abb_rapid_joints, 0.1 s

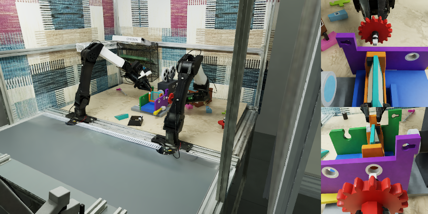R joints -2 116 71 -57 -75 -97, 336 -159 98, -1 97 -25, 99 -2 -10, 20. L joints -22 105 71 -21 57 53, 341 22 136, -3 -89 -45, -100 3 -1, 14. Camera -864 -705 576, 82 44 -37, 47 -88 0
T_ROB_R: MoveAbsJ [-2.4,115.8,71.0,-56.7,-75.1,-97.2], vmax, fine, tool0;
T_ROB_R: g_MoveTo 20.0;
T_ROB_L: MoveAbsJ [-21.6,105.1,70.8,-21.5,57.0,52.7], vmax, fine, tool0;
T_ROB_L: g_MoveTo 13.6;

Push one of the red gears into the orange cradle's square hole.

T_ROB_R: g_MoveTo 6.6;
T_ROB_L: MoveAbsJ [-21.0,104.8,70.3,-21.4,56.8,52.7], vmax, fine, tool0;
T_ROB_L: g_MoveTo 0.0;
